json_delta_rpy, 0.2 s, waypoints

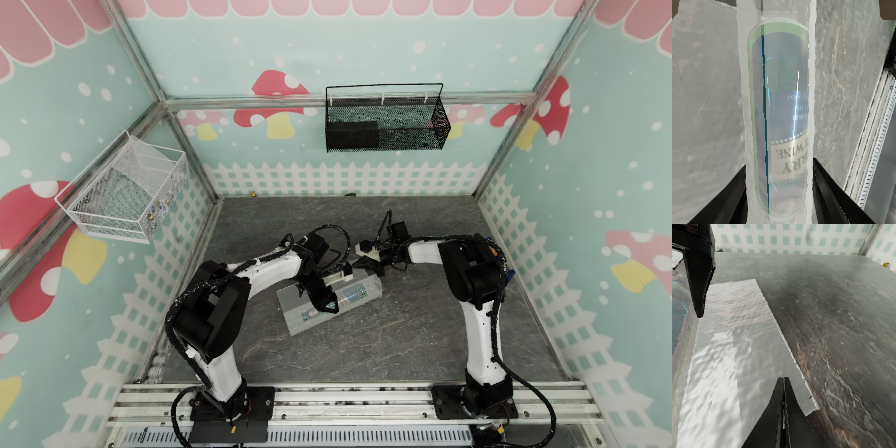R 395 -28 14, -2 90 -44, 100 4 2, 0. L 248 58 44, -20 -47 -86, -85 -36 39, 54. Camera -58 45 796, 63 0 -77, -1 -100 0

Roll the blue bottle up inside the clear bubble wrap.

{"right": {"position": {"x": -4.6, "y": -4.6, "z": -12.6}, "rotation": {"roll": -2.1, "pitch": 2.0, "yaw": -0.8}}, "left": {"position": {"x": 7.3, "y": -3.9, "z": 9.5}, "rotation": {"roll": -6.2, "pitch": 9.9, "yaw": -2.1}, "grip": 0.45}}
